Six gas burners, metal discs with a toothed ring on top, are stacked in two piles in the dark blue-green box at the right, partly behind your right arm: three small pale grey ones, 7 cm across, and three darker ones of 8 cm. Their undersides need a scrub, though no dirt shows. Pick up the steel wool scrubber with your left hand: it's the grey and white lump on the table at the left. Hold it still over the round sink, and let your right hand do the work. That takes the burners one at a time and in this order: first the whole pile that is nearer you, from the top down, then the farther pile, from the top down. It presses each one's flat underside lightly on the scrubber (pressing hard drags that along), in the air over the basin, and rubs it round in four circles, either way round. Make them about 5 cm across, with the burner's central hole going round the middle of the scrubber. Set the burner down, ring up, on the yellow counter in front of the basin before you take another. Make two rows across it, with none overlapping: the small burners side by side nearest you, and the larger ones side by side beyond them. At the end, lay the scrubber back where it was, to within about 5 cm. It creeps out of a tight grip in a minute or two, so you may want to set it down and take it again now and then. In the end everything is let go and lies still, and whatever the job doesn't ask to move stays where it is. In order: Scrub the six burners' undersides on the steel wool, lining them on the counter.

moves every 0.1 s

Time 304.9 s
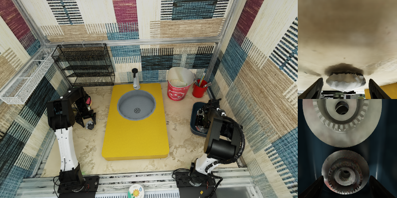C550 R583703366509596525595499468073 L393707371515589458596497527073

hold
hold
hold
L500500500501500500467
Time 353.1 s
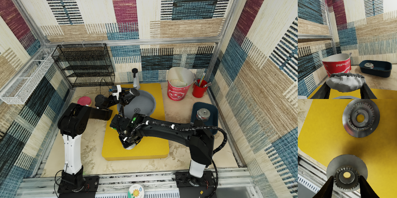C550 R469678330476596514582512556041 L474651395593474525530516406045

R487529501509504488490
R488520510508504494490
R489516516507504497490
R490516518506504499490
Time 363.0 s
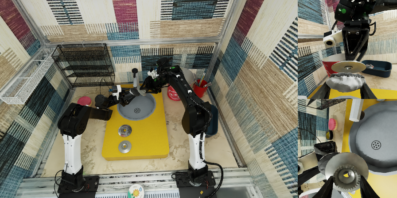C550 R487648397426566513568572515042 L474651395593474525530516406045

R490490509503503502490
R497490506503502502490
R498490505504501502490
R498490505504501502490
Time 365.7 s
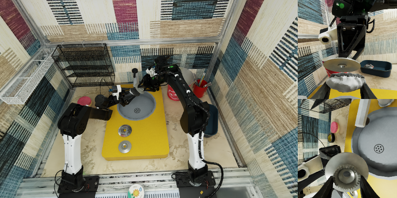C550 R484647398426565516567572515042 L474651395593474525530516406045

R471509503
R473497503
R480483498501502502490
R482476488 L504495497
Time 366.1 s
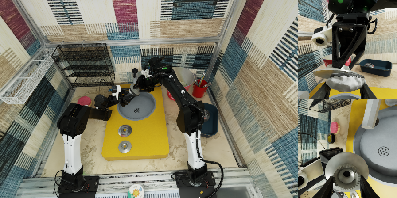C550 R477648399427566516568572516042 L473652396593475526530514406045

R487482477 L504495497
R492482470 L503496497
R498486465 L503495497
R502490463500498503490 L502495498
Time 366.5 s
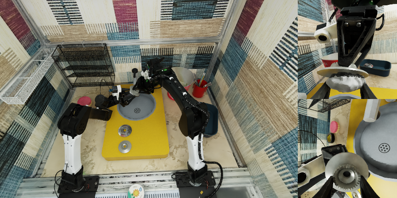C550 R478647395428567518569571514042 L474652395593475525529514405045

R506499471500498503490 L500495500
R510507480499498503490 L499495501
R511511494500498503490 L498495501
R513514502500498503490 L498496501
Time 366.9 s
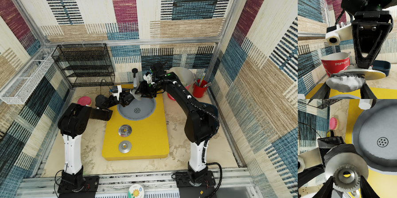C550 R482650389427566518568572515042 L475652395594475525529514405045

R510512511 L498496501
R506509516 L498496501
R497502520 L498497501
R491496524 L499497501
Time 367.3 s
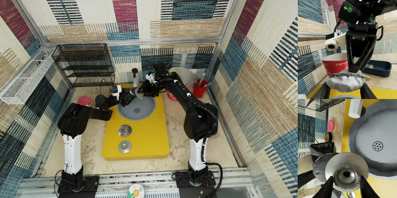C550 R484653395427565518568572515042 L474651395593474526530515406045

R485489518 L499498500
R482483511 L501498499
R481480499 L501499498
R479477491497499501490 L501501499
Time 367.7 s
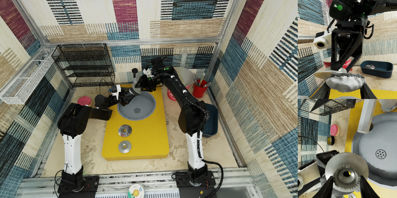C550 R479648401426565519567572517042 L474650396593473526531517406045

R482480480496499501490 L501503499
R486483475496500500490 L502503499
R494492471496501500490 L502503499
R500492465497500501490 L501503500
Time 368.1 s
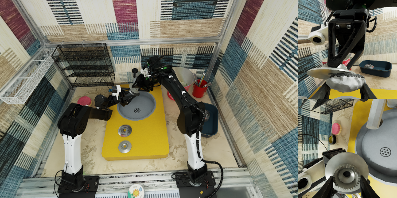C550 R477646397427566519568571516042 L474651395593474524529517406045

R505495463497499501490 L500502501
R507499467498498502490 L500501503
R510505479499499503490 L500501503
R513510489500499503490 L500501502
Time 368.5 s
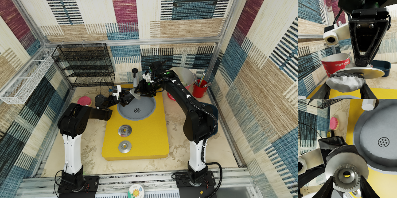C550 R481648389428567517569571514042 L474651395594474524528516405045

R513510501500499503490
R512510509501498503490
R506505516501498503490
R500505522501498503490
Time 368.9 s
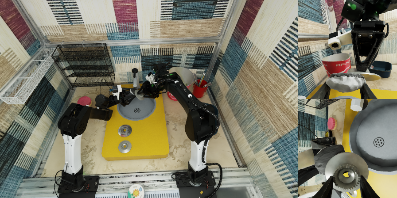C550 R484651390427566517568572514042 L475651395593474525530515406045

R492499525 L498500500
R487492523 L498500499
R481484513
R479479504 L500500497
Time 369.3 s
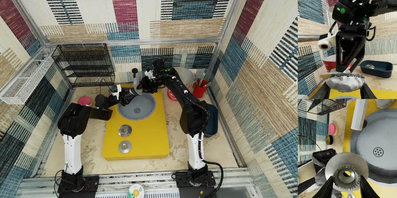C550 R482650401426565518567572515042 L474651396593473526531515406045

R479476491 L500500498
R480476484 L500501498
R486482477497500500490 L500502498
R491487474497501500490 L500502499
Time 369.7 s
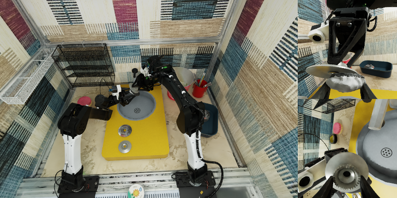C550 R476645398426565518567572517042 L474651395593473525530516406045

R500493470497501500490
R504493465
R508498468 L499500502
R511503475 L499500503
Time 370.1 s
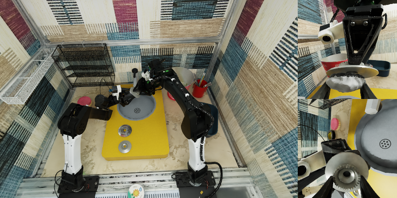C550 R479646390427567517569571515042 L474651395594474523528517406045

R513508488 L499500503
R515511497 L499500503
R513510508501499503490 L500500502
R510508514501499503490
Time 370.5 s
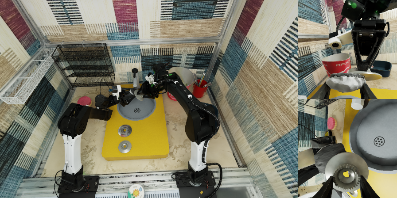C550 R484652390428567517569571513042 L474651395593474525530516406045

R502501519501498503490
R495499525502498503490
R488491524501498502490
R484485518 L501501498
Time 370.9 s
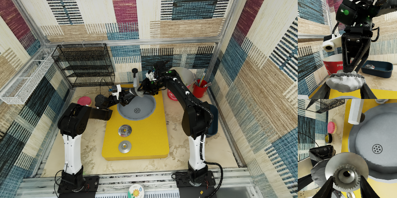C550 R483652399427566518568572515042 L474651396593473526531515406045

R481479507 L501501498
R479477497 L501501498
R482477485 L501501498
R484480479 L501501498
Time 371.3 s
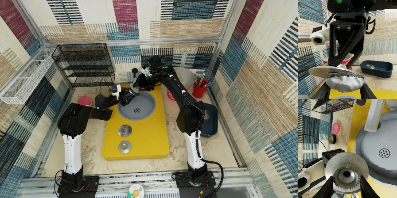C550 R477646400426565517567572518042 L474651396593473526531515406045

R490487474497501500490 L501501498
R495488469
R500490465
R504492464 L499498502
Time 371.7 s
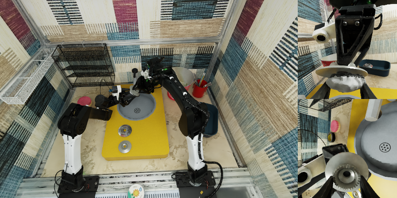C550 R478646393428567517569571515042 L474651395594474524529516405045

R508500473500499503490 L499497502
R513506483500500503490 L499498502
R513509496501500503490 L499498502
R514512505501499503490 L499498502
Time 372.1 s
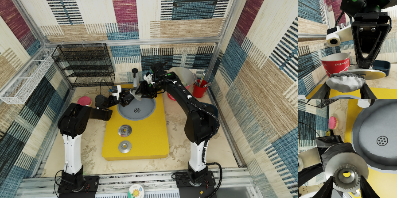C550 R481649388427567517569571514042 L474651395594474524529516405045

R510509513501499503490 L499498502
R505506518501498503490 L500498501
R496500522501498503490
R491495526502498502490
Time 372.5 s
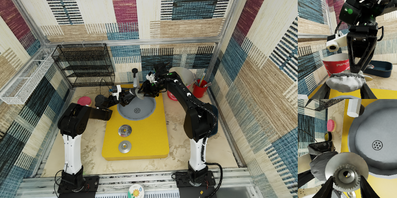C550 R484653395427566518568572514042 L474651396593473526530515406045

R485487519
R482482512
R480479500 L501500498
R479477491
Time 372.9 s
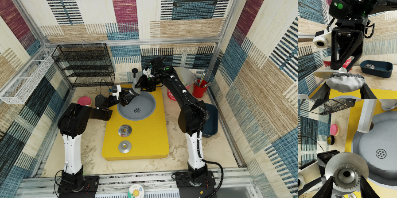C550 R479648401426565518567572517042 L474651396593473526531515406045

R483479481497500501490 L501500498
R487482476497501501490
R494489482496501500490
R498489476
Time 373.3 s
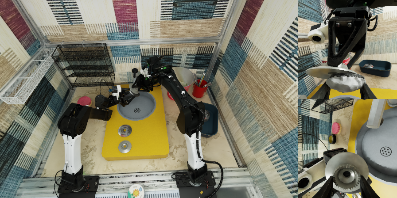C550 R476646398427566518568571516042 L474651395593474525529516406045

R499488473
R500488470 L500498502
R498487476 L499498503
R499490482 L499498502
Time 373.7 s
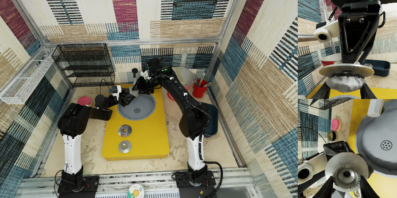C550 R477645392427567516569571515042 L474651395594474524528516405045

R501493487 L499498503
R504495487 L499498502
R505495486 L499498502
R506496487 L499498502
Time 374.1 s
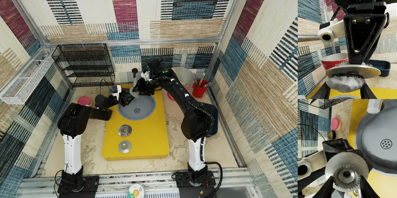C550 R478646390427566517568571515042 L474651395594474524529516406045

R506496488 L499498502
R504494490 L500499502
R502492491
R501491492
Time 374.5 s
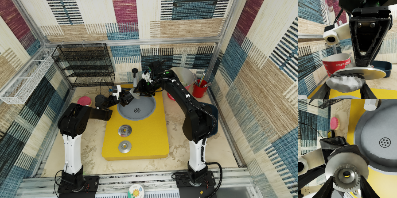C550 R479647389427567517569571515042 L474651395593474525530516406045

R501491492
R500500500500500500490
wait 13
R509492499
R519486497
R530491477503497493490
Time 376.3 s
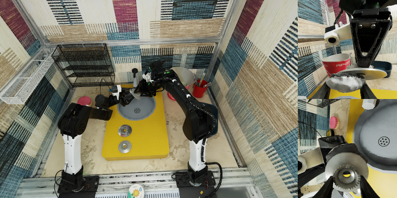C550 R481648389428568516569570514042 L475651395593473525530516406045

R538497456506493486490
R538506436509490480490 L497501501
R536513428511489476490 L496502501
R524526429512488474490 L497502501
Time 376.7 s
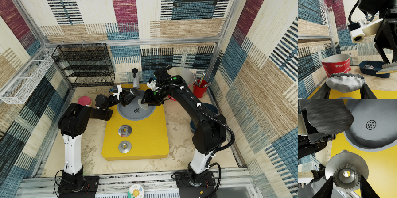C550 R491651369440579512579556525042 L475650395593473524529516406045

R516537433512488473490 L498502500
R507546442513490473490 L499502500
R502549449514492473490 L499502500
R498546457516494475490 L499502500
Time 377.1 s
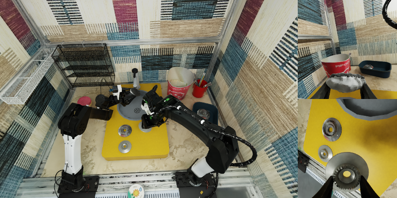C550 R492668343462592508584530545042 L475650395593473524529516406045

R496544461516496477490 L499502500
R496537470516498481490 L499502500
R496532478515500484490 L499502500
R495524494513504489490 L499502500
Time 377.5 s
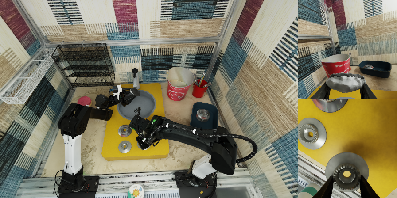C550 R490680328480597513581509558042 L475650395593473524529516406045

R493523505510506493490 L499502500
R493523515508507496490
R492522518506506498490
R490519519505505500490
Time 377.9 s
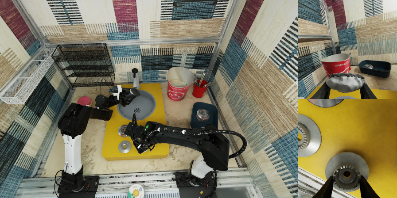C550 R487689328486597519582500557042 L475651395593474524529516406045

R489518519504504501490
R493511516504504501531
R498505513504503500531
R501502509503503499521
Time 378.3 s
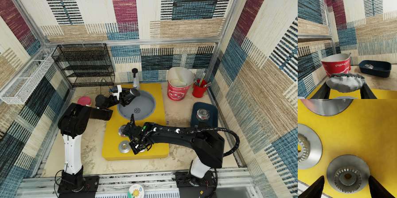C550 R484692330485597520583501556071 L475651395593474524529516406045

R503502508503503498500
R505496507503503498500
R505489506503503498500
R506478502502503499500
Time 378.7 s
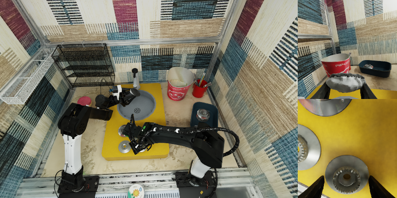C550 R485692331486597521583500556071 L475651395593474524529516406045

R507468499502503499500
R507464498502503500500
R509464496503503501500
R508474496502502500500
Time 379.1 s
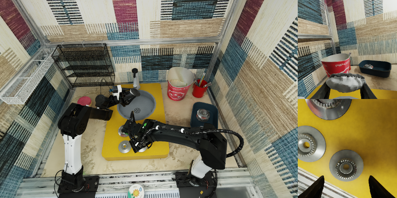C550 R485685330486597521583500555071 L475651395593474524529516406045

R507483498
R505489500
R503490502502502500500
R502490502502502501500
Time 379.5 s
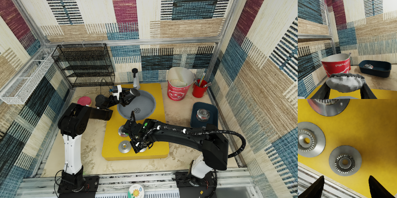C550 R487683329487597521583499556071 L475651395593474524529516406045

R501490503503502501500
R501490503502502501500
R500492502
R500495501
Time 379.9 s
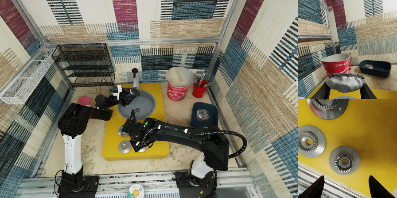C550 R487681330487596523584499554071 L475651395593474524529516406045

hold
hold
hold
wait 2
R512496499500503500500
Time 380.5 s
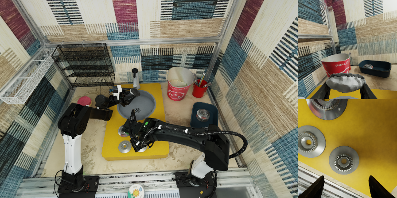C550 R487681330487596523584499554071 L475651395593474524529516406045

R524492498500506500500
R547491508500511500500
R567496517500516499500
R579505531498519497500
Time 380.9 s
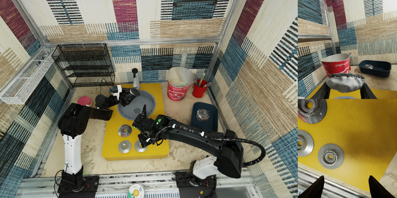C550 R500675334486595527591501541071 L475651395593474524529516406045

R578511535497518496500
R573514538496515496500
R569516537496512497500
R566515537496510498500
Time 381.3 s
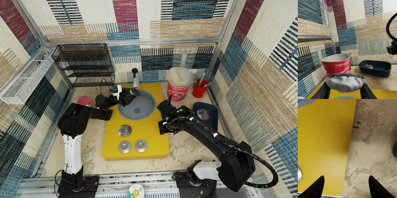C550 R527677349497596528599499515071 L475651395593474524529516406045

R563513539498509500500
R561512541498509501500
R560513545498509501500
R560510549500510502500
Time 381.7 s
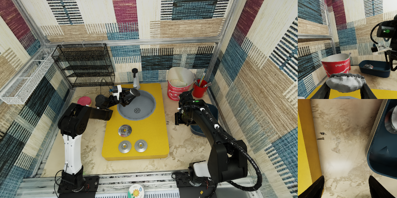C550 R550680361504597525600497495071 L475651395593474524529516406045

R560507552502510502500
R562506553503511502500
R563507553502511502500
R560515549502512502500
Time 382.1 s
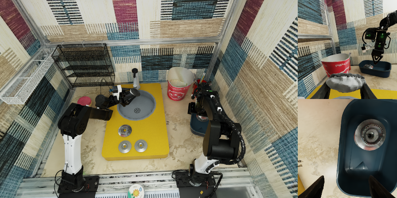C550 R572681377509597525597497477071 L475651395593474524529516406045

R557522544502512502500
R544536531501507502500
R534545523501502502500
R521544514
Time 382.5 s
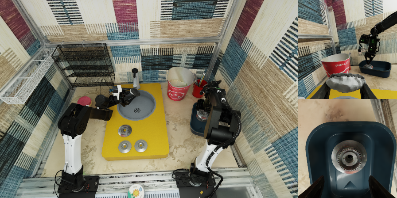C550 R587690386512597524594497466071 L475651395593474524529516406045

R514541510502497502500
R506531505501497503500
R502522504501497503500
R500515503500498503500
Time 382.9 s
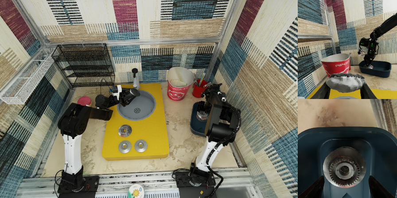C550 R590695388512596525594497467071 L475651395593474524529516406045

R499515501499498503500
R498515499499498503500
R498515499499498503500
R498514498498499503500
